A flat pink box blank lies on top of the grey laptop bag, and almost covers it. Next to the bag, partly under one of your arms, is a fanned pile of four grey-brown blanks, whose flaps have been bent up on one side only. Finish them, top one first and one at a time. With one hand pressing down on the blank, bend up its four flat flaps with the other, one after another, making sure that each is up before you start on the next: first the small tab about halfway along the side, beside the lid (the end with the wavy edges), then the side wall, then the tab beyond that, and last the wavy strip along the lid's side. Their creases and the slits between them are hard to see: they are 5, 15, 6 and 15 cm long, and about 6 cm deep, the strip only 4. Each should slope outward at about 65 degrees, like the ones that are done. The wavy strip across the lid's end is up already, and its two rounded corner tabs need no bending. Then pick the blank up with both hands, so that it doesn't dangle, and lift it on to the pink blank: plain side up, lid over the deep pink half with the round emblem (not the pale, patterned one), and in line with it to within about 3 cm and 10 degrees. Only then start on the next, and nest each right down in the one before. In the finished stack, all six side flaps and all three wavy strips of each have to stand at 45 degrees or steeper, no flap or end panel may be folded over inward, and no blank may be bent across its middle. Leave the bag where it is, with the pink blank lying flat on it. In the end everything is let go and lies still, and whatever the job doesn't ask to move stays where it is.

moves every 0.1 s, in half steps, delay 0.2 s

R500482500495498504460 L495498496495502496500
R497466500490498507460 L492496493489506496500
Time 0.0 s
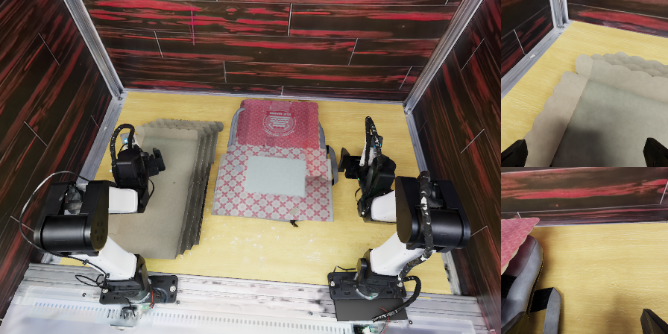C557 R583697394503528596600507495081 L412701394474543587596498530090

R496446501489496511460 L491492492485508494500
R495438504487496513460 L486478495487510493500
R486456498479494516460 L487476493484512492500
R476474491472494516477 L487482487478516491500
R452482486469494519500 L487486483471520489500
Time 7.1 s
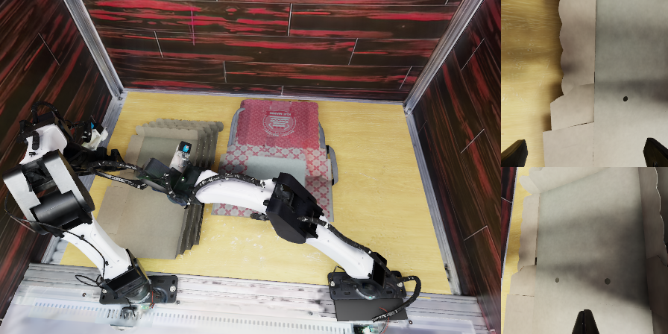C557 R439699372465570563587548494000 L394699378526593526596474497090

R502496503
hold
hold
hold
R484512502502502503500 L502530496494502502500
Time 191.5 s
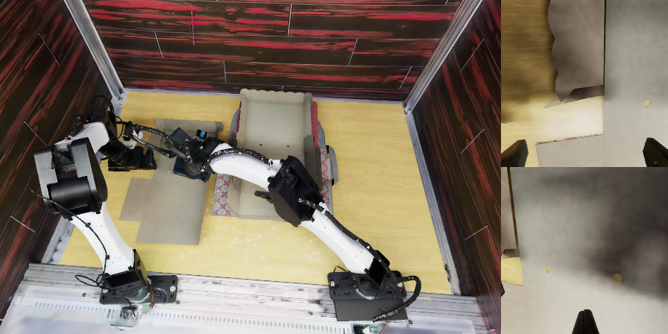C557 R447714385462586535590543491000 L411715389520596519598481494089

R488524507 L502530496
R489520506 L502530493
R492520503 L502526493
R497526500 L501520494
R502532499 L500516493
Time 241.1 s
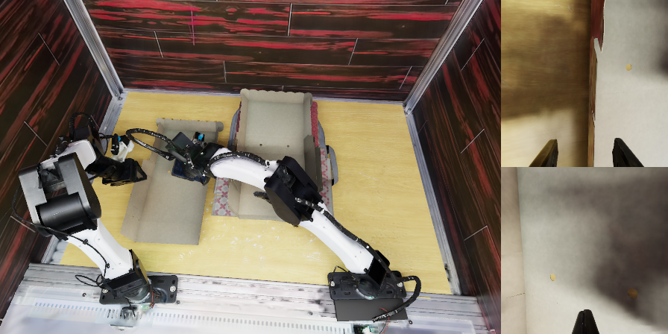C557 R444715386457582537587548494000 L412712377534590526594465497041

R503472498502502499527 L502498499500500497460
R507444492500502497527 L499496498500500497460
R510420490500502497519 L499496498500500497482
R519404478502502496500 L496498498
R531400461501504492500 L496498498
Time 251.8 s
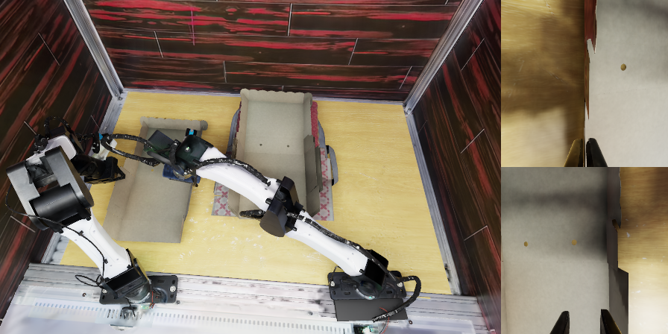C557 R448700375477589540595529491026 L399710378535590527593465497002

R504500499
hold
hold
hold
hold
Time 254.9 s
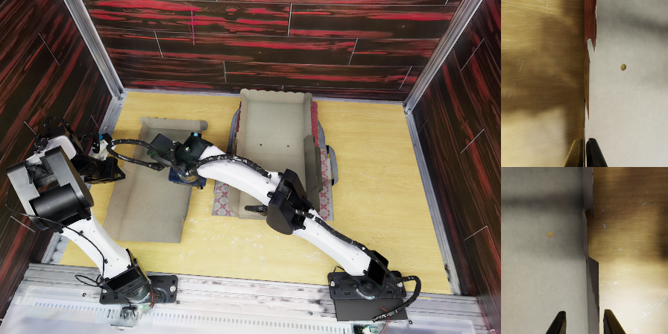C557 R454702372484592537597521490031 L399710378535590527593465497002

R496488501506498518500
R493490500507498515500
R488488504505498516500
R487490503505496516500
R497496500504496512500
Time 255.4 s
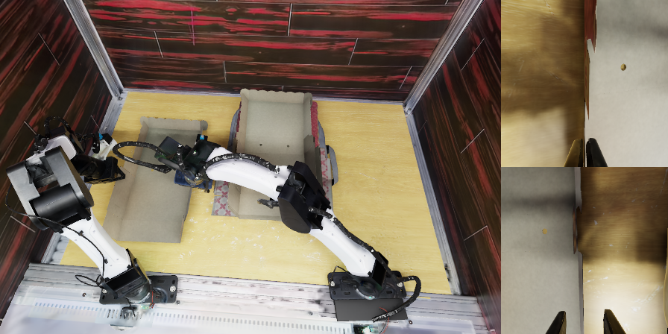C557 R456701371479590539596526491031 L399710378535590527593465497002

R498496497504496512500
R494492499505496514500
R490492500504496512500
R487492503503496510500
R482494506502496509500
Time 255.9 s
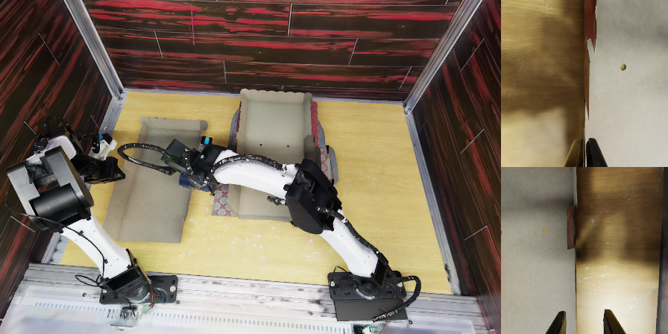C557 R460701369476589540595529492031 L399710378535590527593465497002

R485498504500496507500
R487500503499496506500
R488500501
R491500502
R494502502
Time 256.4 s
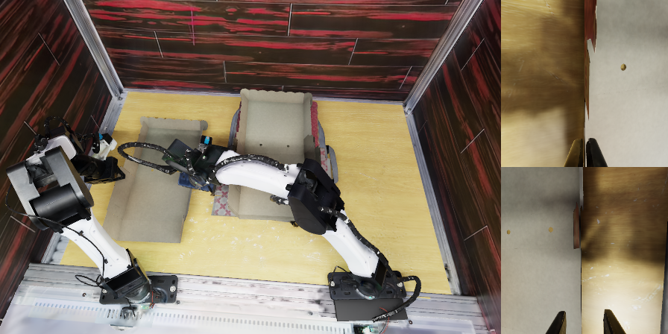C557 R458700369473587540594532494031 L399710378535590527593465497002

R497502502
hold
R501504502
R501504502
hold
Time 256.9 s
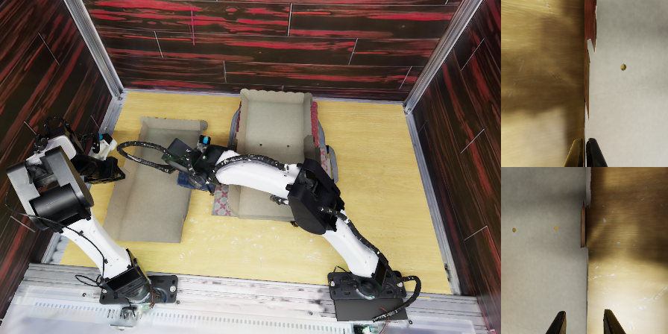C557 R457700369471587540594534494031 L399710378535590527593465497002

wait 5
R497518510502502499496
R493534520502504499500
R493534520
R491546522
R490552520
R486548518
R487536515
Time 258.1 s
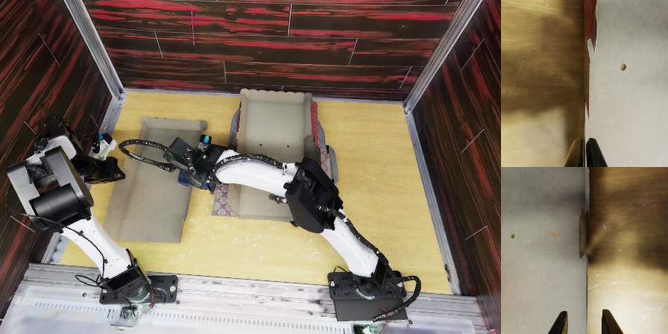C557 R456703372472587540594534493028 L399710378535590527593465497002

R485528514
R485524514
R484526515
R485532514
R487534513
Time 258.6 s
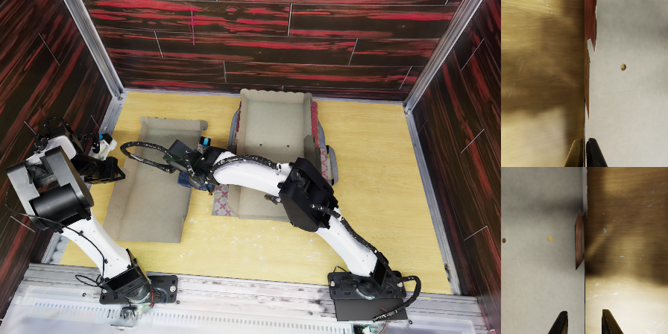C557 R455707374472587541594534493028 L399710378535590527593465497002

R489532511
R490526510
R492520509
R494518505
R494518505
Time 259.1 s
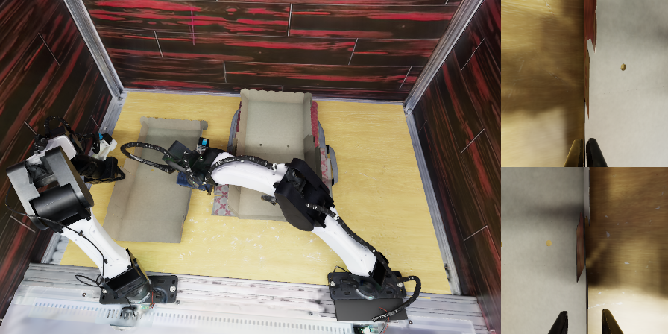C557 R454709375472587541594534493028 L399710378535590527593465497002

R494518505
R495518504
R498512501
R500504500
hold
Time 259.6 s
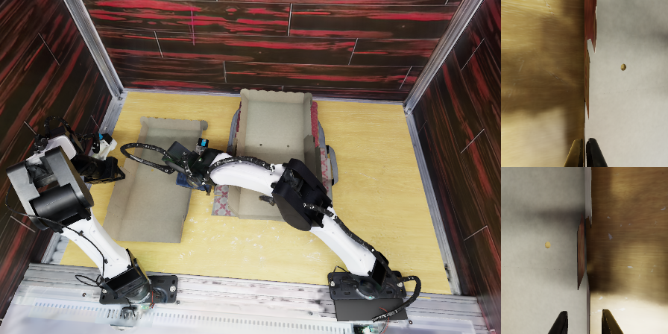C557 R453712376473587541594533493028 L399710378535590527593465497002

hold
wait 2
R503498498500500500472
R506498498500500500472
R506498498500500500489
R505500496
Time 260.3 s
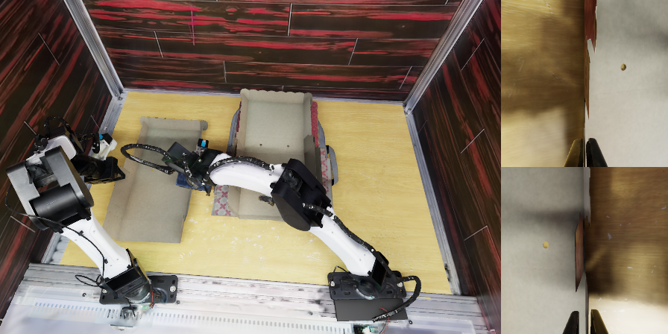C557 R453712376473587541594533493002 L399710378535590527594465497002

R505476496 L500478500
R505452496 L500456500
R522412499 L517418502
R537378502 L532388506
R554354501 L549364505
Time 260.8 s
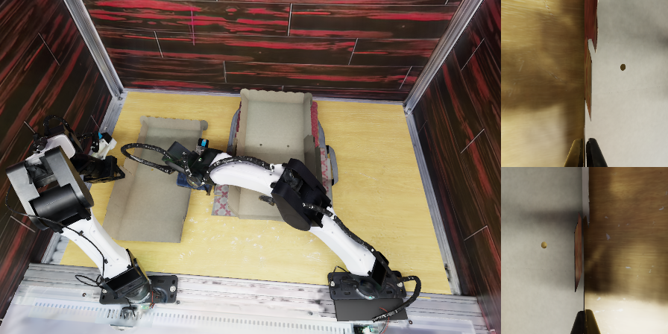C557 R454710376473587540594533493002 L399707378536590526593464497002

R567336502 L559354505
R549368498 L544396499
R531414491 L526440491
R516460485 L512478486
R512484486 L506488488
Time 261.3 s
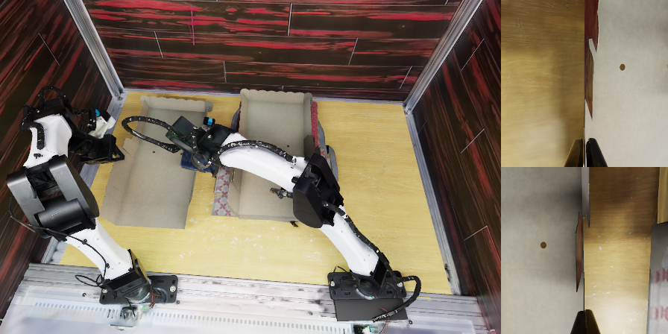C557 R461688379472586542594534493002 L406687381535589528593465496002

R509484488 L505488494
R508482491 L504488495
R507480492 L502488499
R506480495 L500488500
R503480498 L498490501
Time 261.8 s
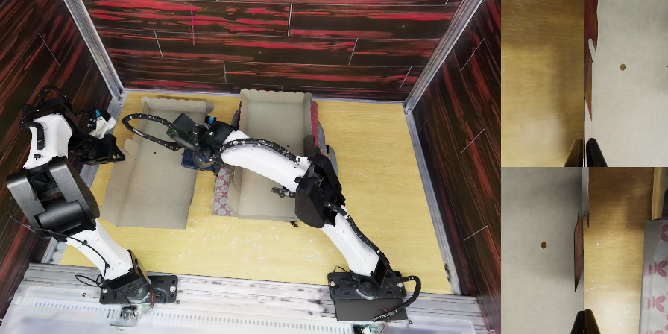C557 R462689377473588540595532493002 L407687379536590526593463497002

R503484500 L497492502
R500494500 L497496502
L497500502
L496502501
L496502501
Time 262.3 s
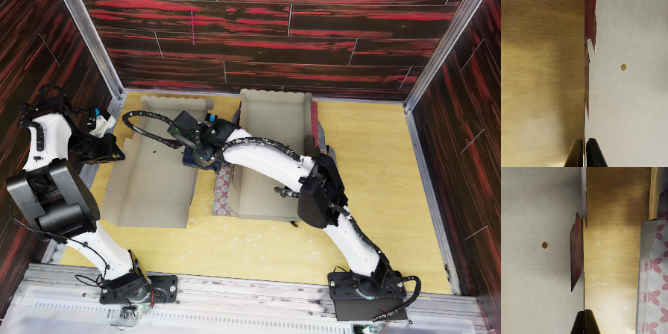C557 R462686377472587541594533493002 L408685379536590526593464497002

L496502501
L496502501
L497502502
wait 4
R521468504 L518466504
R540430507 L538428506
R564406504 L562406508
R580386506 L577402509
R592404502499500498499 L588424503498498494499
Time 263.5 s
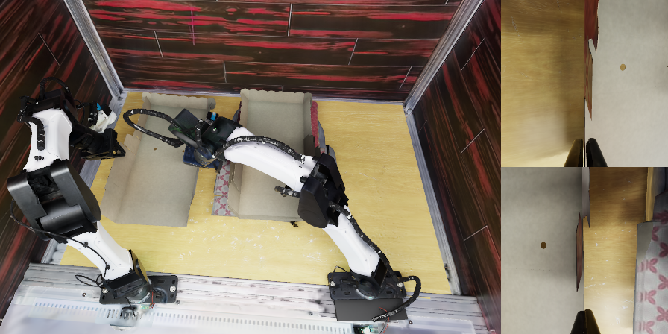C557 R465681378473587541594533492002 L411677381533591526594467496002

R591430501 L587442499497498492499
R572464498495496496499 L571464494495496494499
R573490500494496495499 L572478495494496495499
R575502503495496494499 L577484499494496499499
R575502506495496494499 L577484502
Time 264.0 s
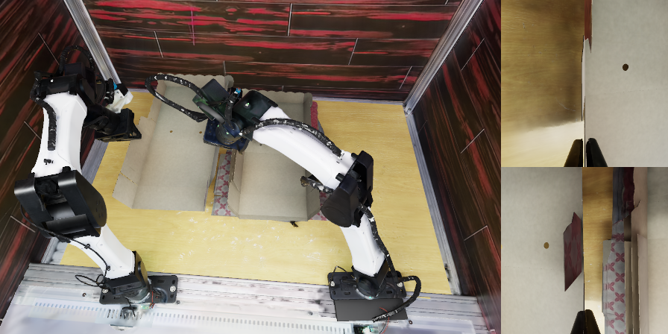C557 R481665380473586543593534490002 L427666384535590527594466494002

R576494510499496496499 L578488506
R577492514 L579492510501494502499
R582500515 L584496511
R583500517502496499499 L585498513502496503499
R580500519 L583498517502496503499
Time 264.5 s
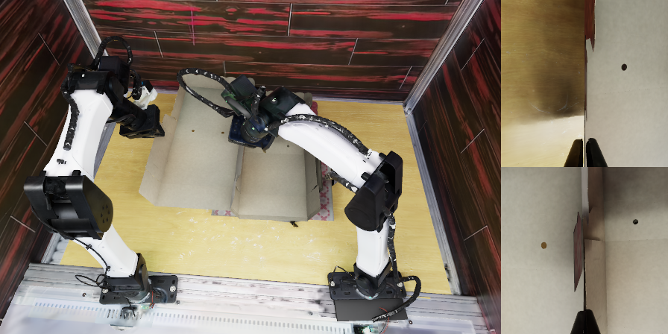C557 R499666381477588540595530489002 L445665384534591524594467494002

R579502520502496499499 L583500520
R581506521 L585506523501498504499
R583508520500498497499 L587514524
R582510518 L588514523
R580508519499498498499 L587514522499498506500
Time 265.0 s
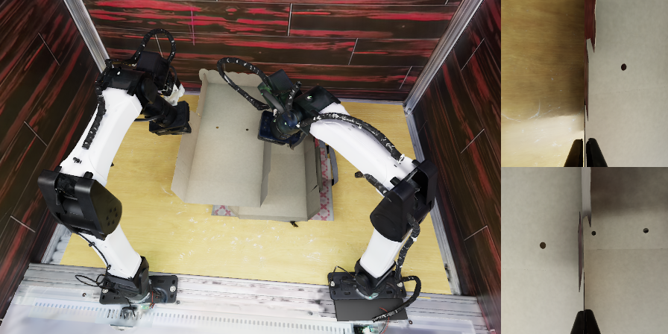C557 R516666383478588541595529490002 L463663386532591526595468495002

R580508519499498498499 L587514522
R573508517 L580514519499498506500
R551510511 L557516515
R540508510497498500499 L544514512
R533508507 L539514511
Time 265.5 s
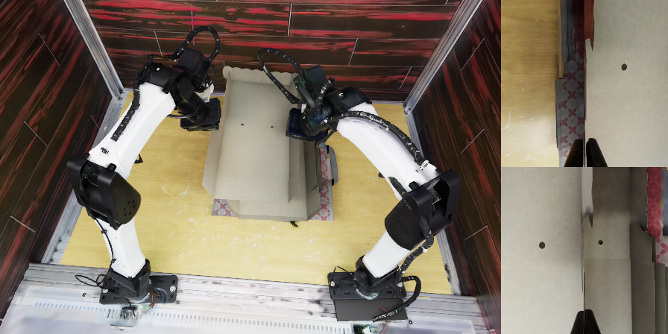C557 R533667386480589542596526490002 L480664390531591526595470494002

R533508507 L540514510498498507499
R531508504 L537518509498500507499
R525508503 L529520508496500505499
R518508501 L522518506
R516508501 L521518504
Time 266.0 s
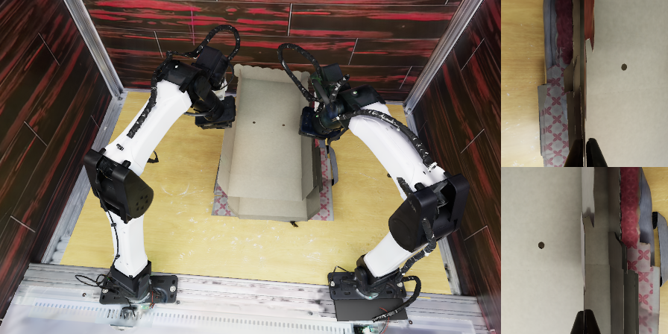C557 R540667388481589542596525490002 L487664391530592527595471494002

R514506502 L519518505
R514506502497498502499 L519520505496500505499
R514506502 L520520507498500507499
R510506500 L514520505496500505499
R503506498 L510520503496500505499
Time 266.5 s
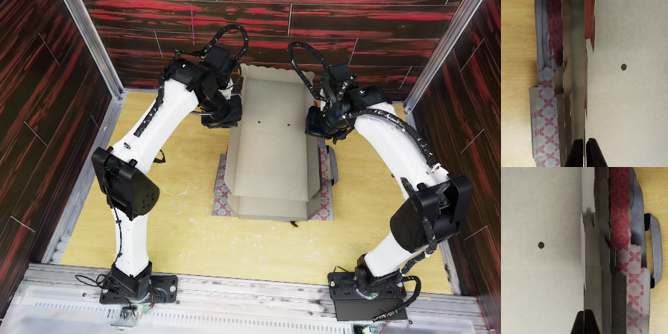C557 R543668388481589542596525490002 L491664392530592527595471494002

R499506498 L504520502
R499506498 L502520503
R499504498 L502520503
R499504498 L502520503
R499504498 L502518503
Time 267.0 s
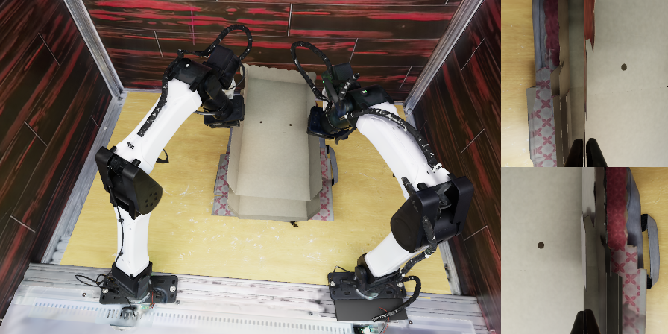C557 R544668388481589541596525490002 L491664392529592527596471494002

R496504498 L502514503
R496504498 L500508503
R494502499
R494502499
R496502501
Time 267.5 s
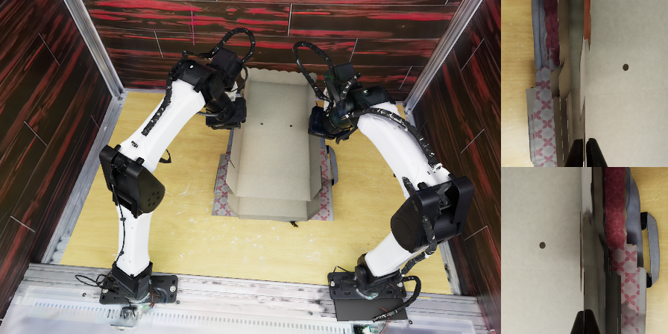C557 R545668388481589541596526489002 L492666392528593526596473494002

hold
R495530504500498493499 L506526501501498512499
R494558505499498488499 L508552501501498524499
R491576504499498478499 L510572503501498532499
R488572504498500474499 L510578503501498532499
R488548507501500479499 L504558505505498524499
R492538509505500486499 L499542506507498512499
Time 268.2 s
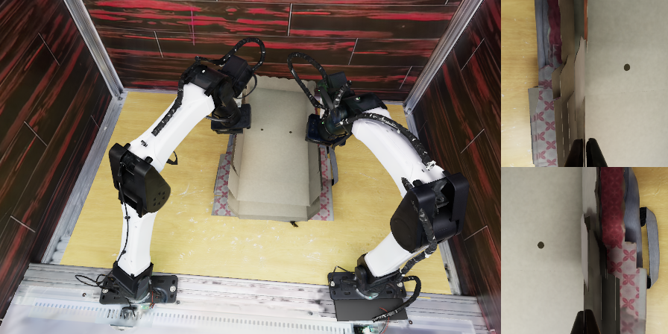C557 R544678387487592538598518489002 L494675391515596524599486494002

R496532508505500494499 L499534506508498504499
R499530506504500495499 L498528504
R501522504505498504499 L496512501506498488499
R503516508509498511499 L491496502505498481499
R505512506509498518499 L488486501506498475499
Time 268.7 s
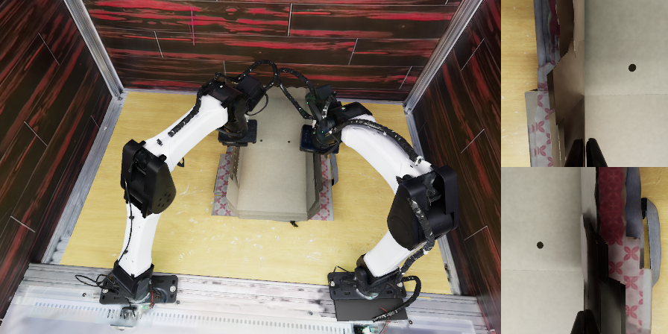C557 R543685387491593537598514489002 L495686390508597524600493493002

R505500506510498523499 L491482504507498472499
R502490506509498518499 L494478505507500477499
R504494505507498520499 L492482503506500475499
R504496505507498522499 L491484504505500474500
R502496503507498520499 L492482503506500475500
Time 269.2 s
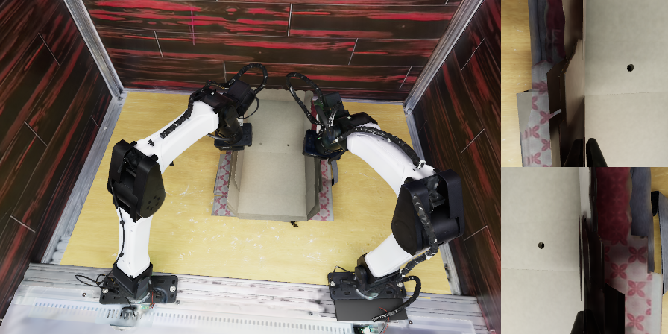C557 R544689386481591538596525489002 L493688390518596523598482495002

R498494504507498512499 L495480504505500484500
R497492502506498505499 L498480504506500488500
R498492504 L498480504506500491500
R498492504 L498480504506500491500
R498492504 L497480502506500491500
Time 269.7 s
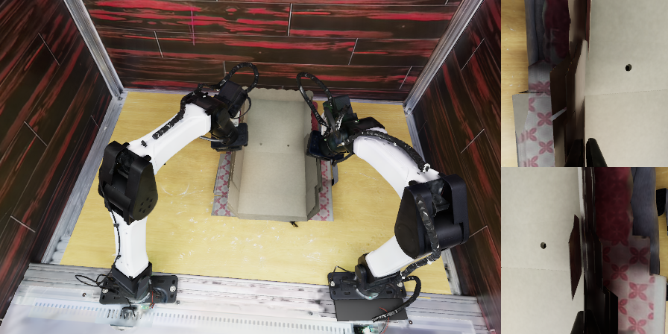C557 R545689386475588539594532489002 L492689390525594523597476495001

R498492504 L498480504505500494500
R498492504 L500482503505500496500
R498494501 L501488502
R498496501 L503492500
L503496500
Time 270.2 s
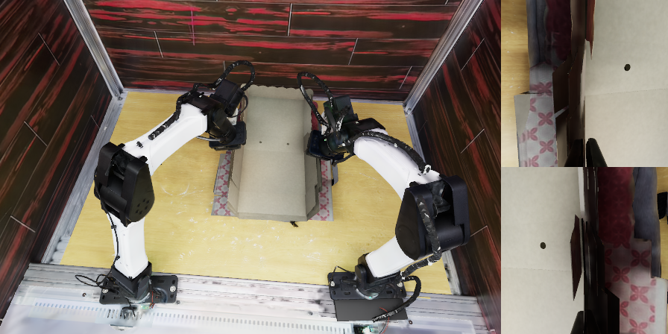C557 R545689387474587541594533490002 L492687390527593525596473495001

hold
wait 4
R500500500499500498514 L503498500502500499514
R500500500499500498510 L503498500502500499508
R500500500500500500507 L500498500500500500505
L498502497
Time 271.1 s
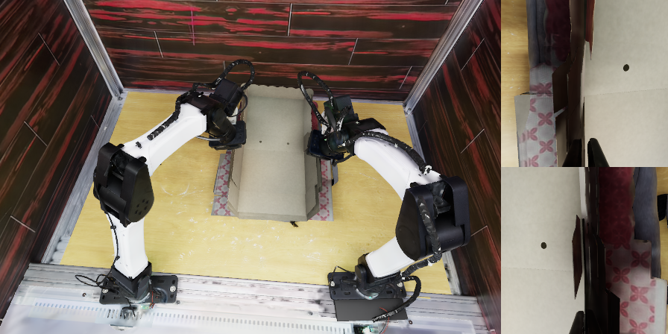C557 R545688387474587541594533491012 L492686391528592526596472495011

L498504494
L498504494
L496504495
R508480491 L490484490
R514462482 L485462484
R522432466 L477430477
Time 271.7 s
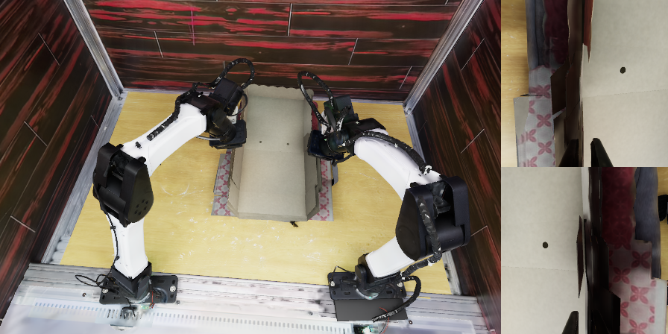C557 R545688387474587541594533491012 L492686390528592526596472495008

R528410458 L470406470
R522434463 L473426475
R514470472494498499500 L480462480
R504506479489498499500 L485500484492502503500
R503516488488498497500 L490518490492502503500
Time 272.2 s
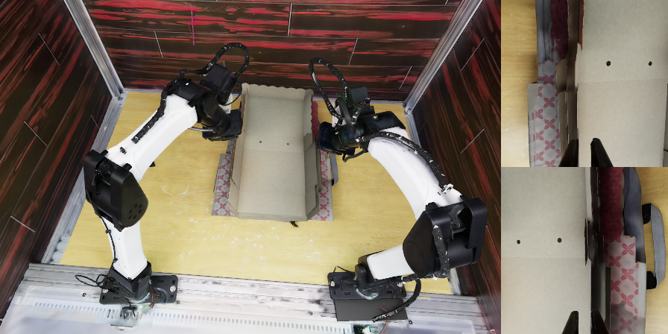C557 R549674382473585545594534491012 L489670387529591529596471495008

R502512493493500498500 L494516495495502504500
R502510499 L498514497
R501510502 L500514497
R501508502 L500512497
R501506502 L502510499
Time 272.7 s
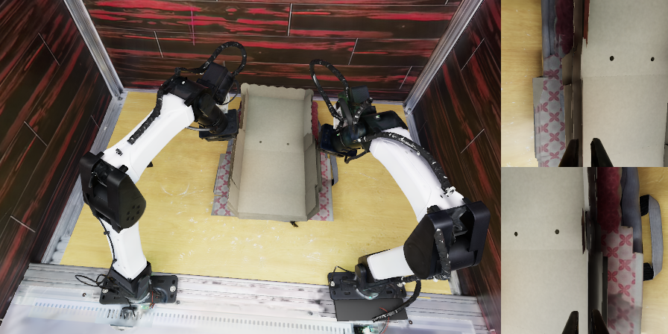C557 R549675380474587542594533490012 L488671386528592527596472495008

L501506502
L501504502
L501504502
L501504502
L502502503
L502502503
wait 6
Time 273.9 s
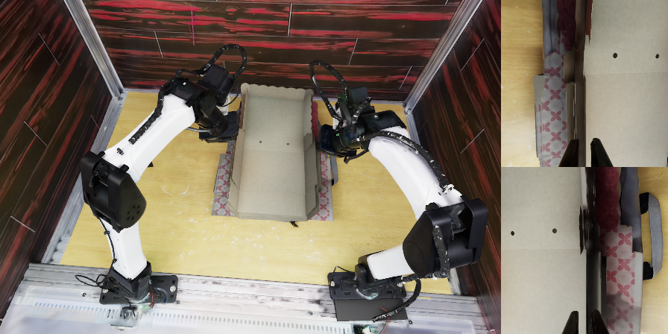C557 R549676381474587541594533490012 L487673386527593526596473495008

hold
hold
R522484486500500500540 L477482490500500500540
R543470470500500500540 L453468478500500500540
R540470470500500500540 L455468477500500500540
R536458462501496502539 L444458467502502499540
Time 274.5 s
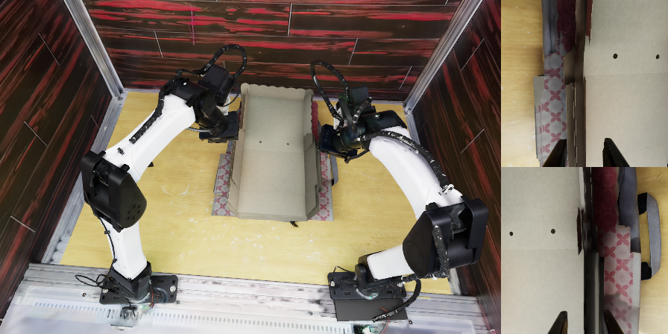C557 R552676380475588541594532488050 L486673387527593526596473495047

R531460461501494502530 L447452460500502497534
R531464459500494503511 L447454457500504497514
R522474466 L459462466
R513476467498494501500 L466470466
R509478473498492501500 L470476467
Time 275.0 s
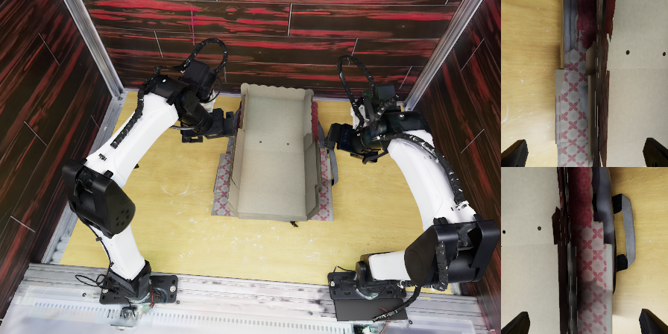C557 R561670375476587542594532487088 L477667384527592527596473496089

R512478473500494503500 L470476467
R513478475 L470474470
R508478474 L474474469
R506478478 L475476471
R504480479 L477476473
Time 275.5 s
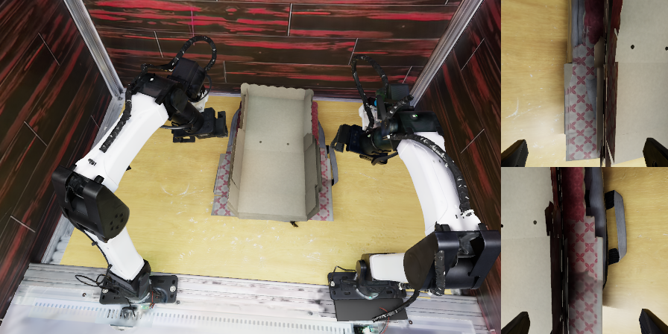C557 R564668373475588541594532488088 L473664382528592527596473495089

R504480479 L477478473
R501482482 L481480475
R498484484 L485480477
R495488486 L489482479
R493490488 L490484480
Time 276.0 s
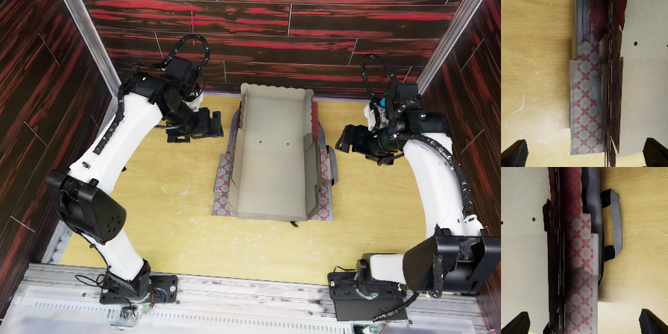C557 R566666371475588541594532489088 L471663380527593526596473495089

R494490489 L490484480
R494490489 L491484482
R496492491 L492486483
R496494495 L496492488
L498500494
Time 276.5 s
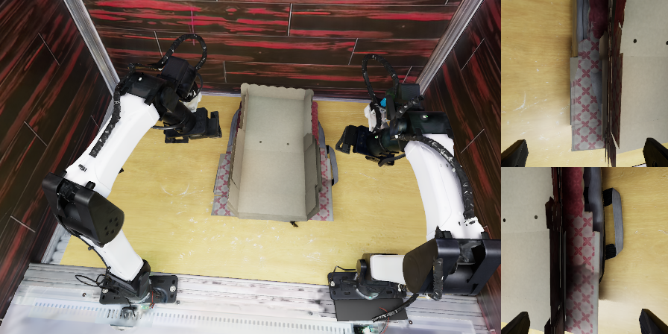C557 R566665370474587541594533490088 L470661379528592527596472494089

L500504500
L501504502
L501504502
L501504502
L502504503
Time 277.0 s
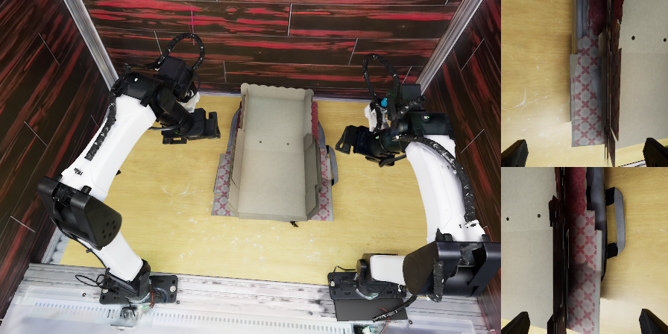C557 R566664369473587541594533490088 L469661377528592526596472494089

L502502503
L501500504
hold
hold
hold
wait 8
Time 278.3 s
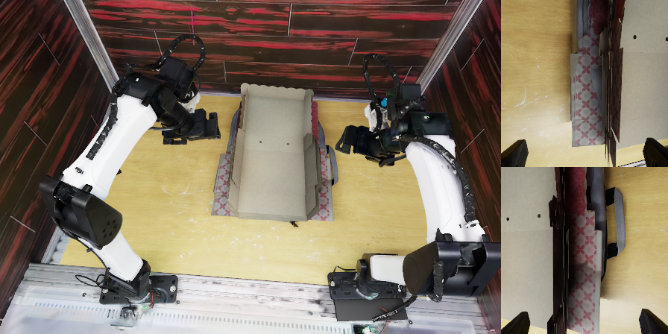C557 R566664369473587541594533491088 L469661378528592526596472494089

hold
hold
hold
hold
hold
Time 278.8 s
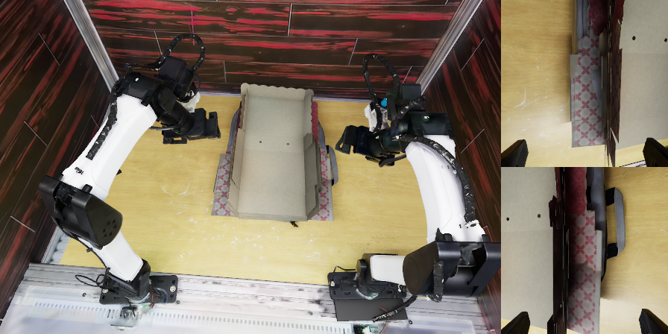C557 R566664369473587541594533491088 L469661378528592526596472494089

done
